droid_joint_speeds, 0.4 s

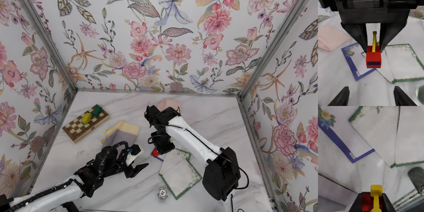R joints 41 116 107 -81 -6 100, 278 -37 133, -7 8 -99, -86 -51 2, 27. L joints -40 68 26 15 17 8, 235 41 134, 47 -77 -44, -86 -52 0, 64. Camera -41 -37 861, 62 2 -78, 5 -100 1

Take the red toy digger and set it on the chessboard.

[0.00, 0.00, 0.00, 0.00, 0.00, 0.00, 0.83, -0.09, 0.23, 0.11, 0.12, -0.07, -0.04, 0.32]
